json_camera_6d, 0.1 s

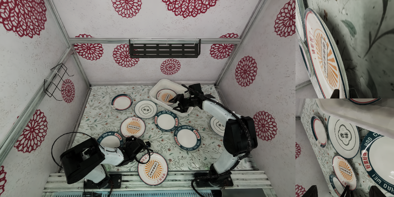R 165 41 896, -68 16 71, 55 76 36, 57. L -100 261 899, -2 -26 97, -2 97 26, 11. Camera 881, 0 -64 -77
{"right": {"position": [0.165, 0.041, 0.896], "rotation": [0.484, -0.632, 0.606, 0.545, 0.759, 0.356], "gripper": 0.057}, "left": {"position": [-0.100, 0.261, 0.899], "rotation": [1.000, 0.012, 0.022, -0.017, 0.965, 0.261], "gripper": 0.011}}

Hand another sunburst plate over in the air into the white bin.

{"right": {"position": [0.127, 0.075, 0.840], "rotation": [0.222, -0.735, 0.640, 0.518, 0.646, 0.561], "gripper": 0.064}, "left": {"position": [-0.100, 0.256, 0.896], "rotation": [1.000, -0.001, 0.020, -0.005, 0.963, 0.269], "gripper": 0.000}}
